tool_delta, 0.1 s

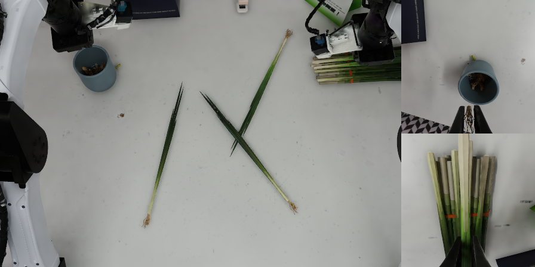R 289 822 476, 3 99 10, -6 -10 99, 8. L -266 734 479, 6 98 17, 17 16 -97, 13. Camera 876, -5 93 35, 100 6 0

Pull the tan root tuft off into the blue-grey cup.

R493497507501497500497 L488505500497493501497
